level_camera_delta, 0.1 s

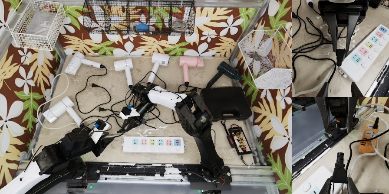R -99 791 304, -66 40 -63, -64 14 76, 24. L -168 757 248, 63 59 50, 69 -12 -72, 35. Camera 898, 0 86 52, 100 1 0

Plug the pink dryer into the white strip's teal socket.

R494495497495497505476 L512495510504500496501
